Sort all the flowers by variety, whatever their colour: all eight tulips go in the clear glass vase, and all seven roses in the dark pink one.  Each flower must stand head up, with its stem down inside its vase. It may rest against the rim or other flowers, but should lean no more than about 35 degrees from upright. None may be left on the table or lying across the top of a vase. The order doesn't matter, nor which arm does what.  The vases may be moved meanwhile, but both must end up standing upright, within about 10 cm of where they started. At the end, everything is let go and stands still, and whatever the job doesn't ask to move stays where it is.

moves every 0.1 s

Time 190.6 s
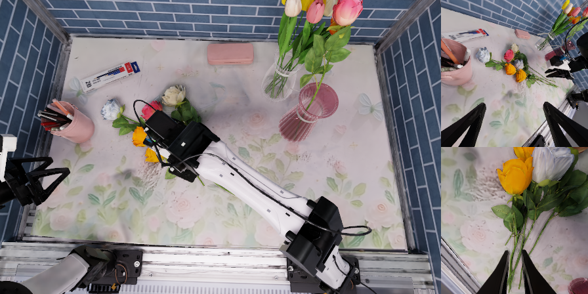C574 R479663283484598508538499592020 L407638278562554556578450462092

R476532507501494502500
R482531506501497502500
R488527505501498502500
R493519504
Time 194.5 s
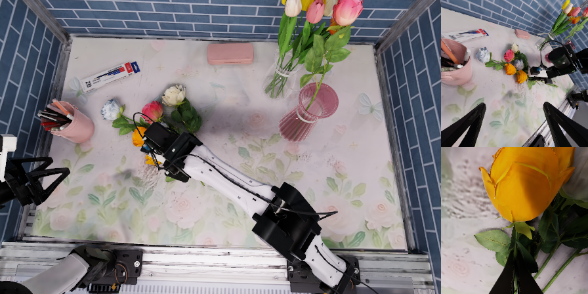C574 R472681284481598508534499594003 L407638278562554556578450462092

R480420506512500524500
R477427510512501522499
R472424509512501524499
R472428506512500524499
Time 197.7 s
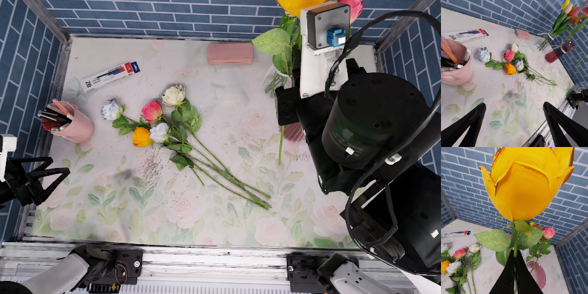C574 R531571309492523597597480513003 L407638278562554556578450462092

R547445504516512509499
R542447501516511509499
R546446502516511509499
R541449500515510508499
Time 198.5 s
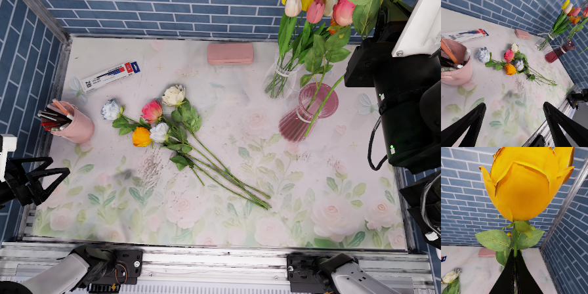C574 R553558314509510599599487492003 L407638278562554556578450462092

R536456503515508507499
R534461506514507506499
R535463510514508506499
R527468508512506505499
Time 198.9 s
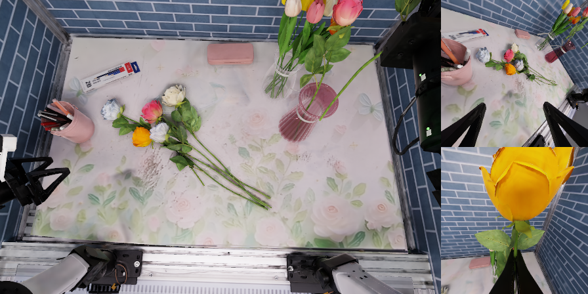C574 R565552317519504598598491482003 L407638278562554556578450462092

R520472508511504505499
R516475506511503505499
R515477506511503505499
R513478505511503504499
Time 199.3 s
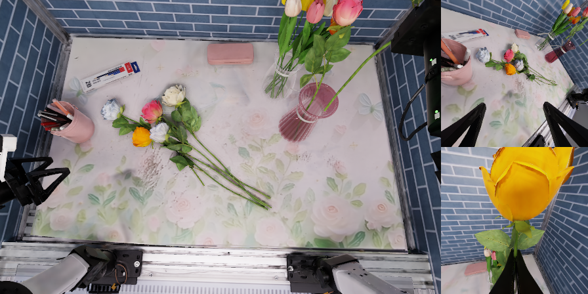C574 R568552320521502598598492479003 L407638278562554556578450462092

R512480505510503504499
R511482505509503504499
R511485505508502503499
R511486505508502503499
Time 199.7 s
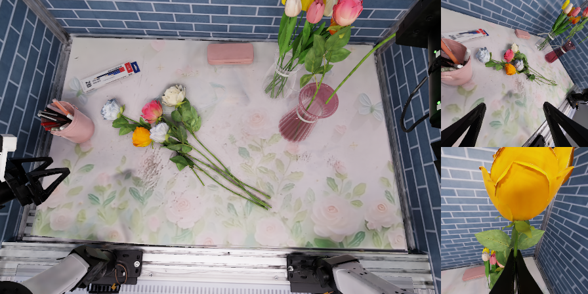C574 R571551323522500598597494478003 L407638278562554556578450462092

R511486504508502503499
R508486502508502503499
R506486501507502503499
R506486499506502503499
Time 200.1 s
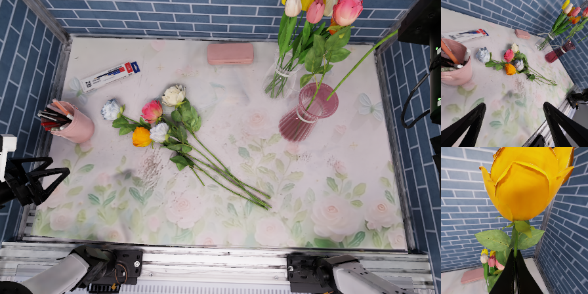C574 R572551324522499597597494478003 L407638278562554556578450462092

R506485499506502503499
R506484498507502503499
R506484497507502502499
R506484497506502502499
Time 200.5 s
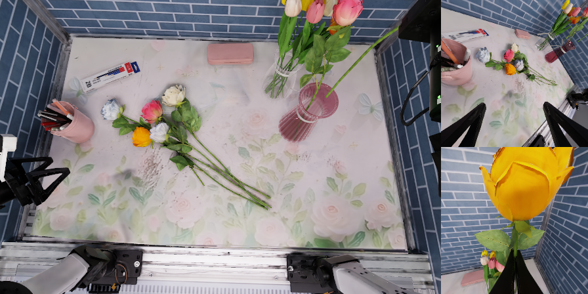C574 R572550324523497597597495477003 L407638278562554556578450462092

R505487497505502502499
R503491497503501501499
R502493497
R501495498
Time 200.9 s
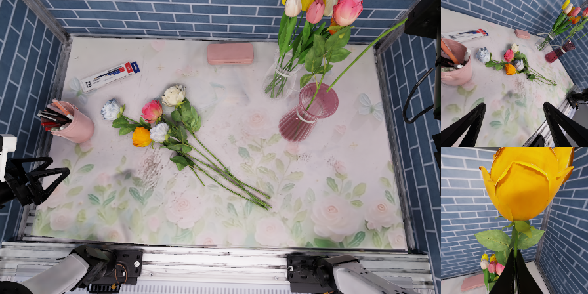C574 R573548324523494597597498477003 L407638278562554556578450462092

R501497498
R501498498
hold
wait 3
R500511500
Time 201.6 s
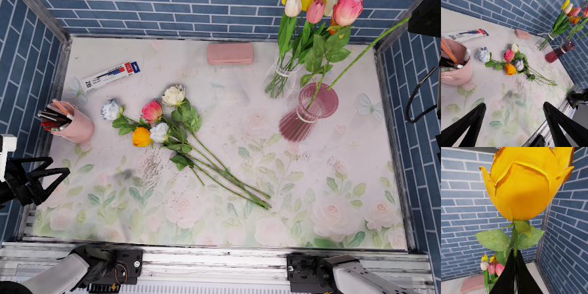C574 R573547324524493597597498476003 L407638278562554556578450462092

R499520500
R499534500
R499539499
R499537497
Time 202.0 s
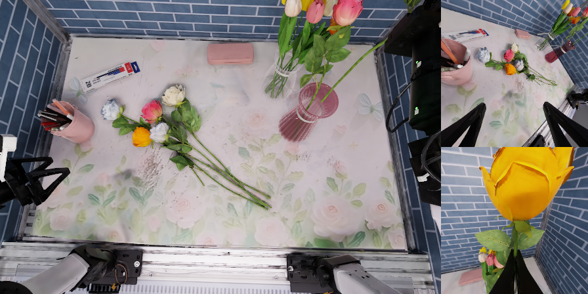C574 R573560325523498597597496476003 L407638278562554556578450462092

R499532496504500501499
R498529495505500501499
R498529495506500501499
R497530495506500501499
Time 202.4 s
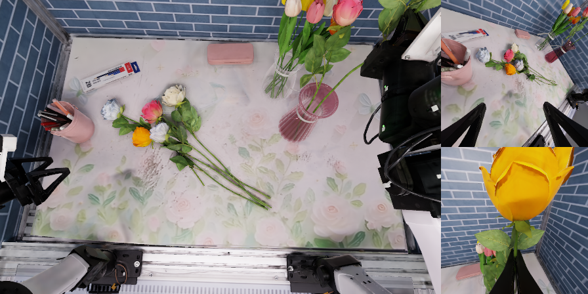C574 R572573324523498597597495477003 L407638278562554556578450462092

R497531495506500501499
R496530494505500501499
R496530493505501502499
R495530492505501502499
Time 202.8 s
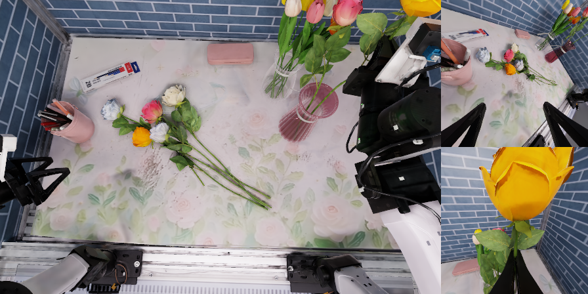C574 R572585324524498597597495476003 L407638278562554556578450462092

R493531492505500502499
R493532492505500501499
R494532493505500501499
R494526493506500502499
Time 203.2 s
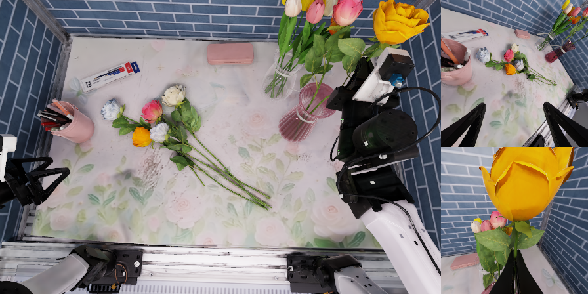C574 R571600323524498597597495476003 L407638278562554556578450462092

R495521494505500502499
R495514495505500501499
R495512496504500501499
R496510498502500501527
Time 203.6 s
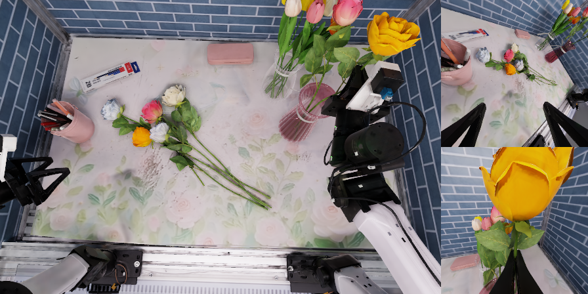C574 R570603321524493597597498476006 L407638278562554556578450462092

R496510499500500500527
R496510499499500500518
R496512499
R496513499
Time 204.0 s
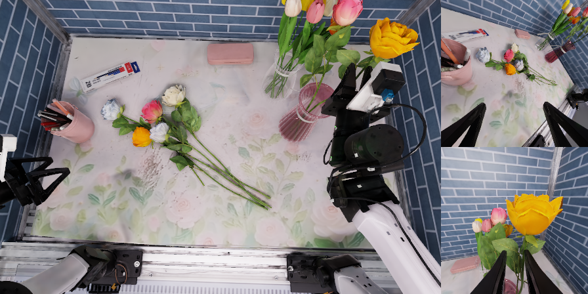C574 R570602321524492597597499476028 L407638278562554556578450462092

R496513499
R494511485
R492506471
R492498458
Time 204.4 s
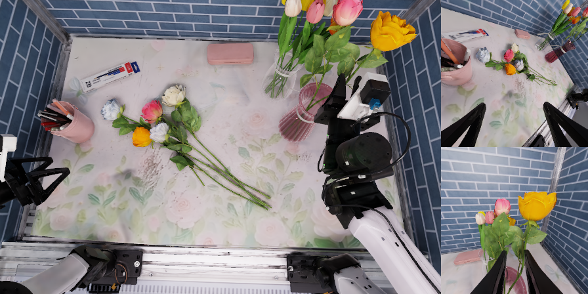C574 R567606317522495597597497478028 L407638278562554556578450462092

R497489464
R494491466497500499500
R487502468491498496500
R479510465486496495500
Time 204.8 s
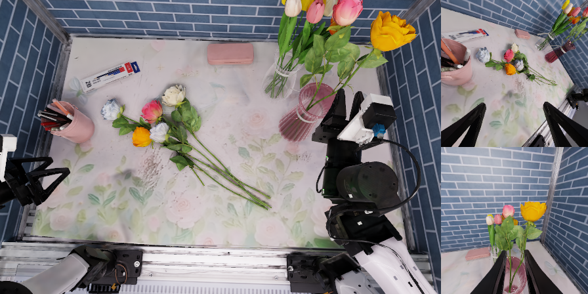C574 R562601306519494598598498481028 L407638278562554556578450462092

R474512468482493493500
R472513473478492491500
R469512479475490490500
R468510480475489489500
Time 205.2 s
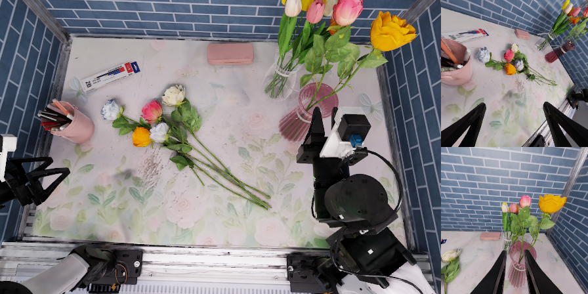C574 R549602298507510599599490494028 L407638278562554556578450462092

R469515481474489489500
R468521481473488488500
R469525480472488488500
R469524479473487488500
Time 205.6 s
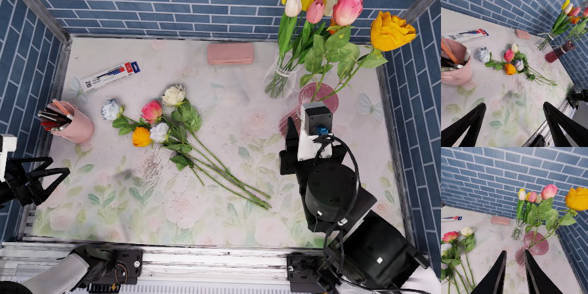C574 R537605294496533594598481511028 L407638278562554556578450462092

R469523478473486489500
R470523477474485490500
R470524476474485490500
R471524475474485490500
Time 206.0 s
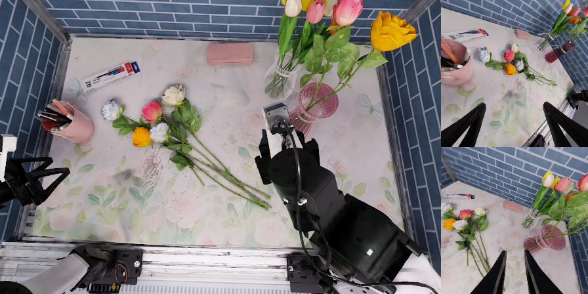C574 R525611290487555583593477529028 L407638278562554556578450462092

R470525475474485491500
R471525475474485491500
R472526474473485491500
R472526474473484491500
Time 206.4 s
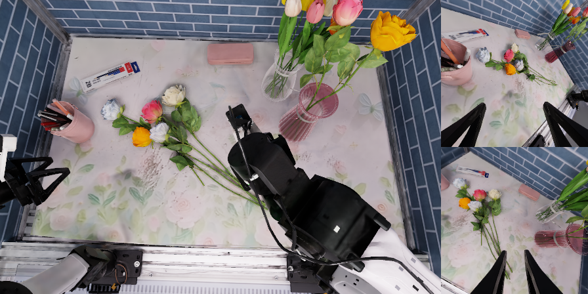C574 R514618286482574565586479547028 L407638278562554556578450462092

R473526473473484491500
R474526472474483491500
R476524472475484491500
R480520474478485492500
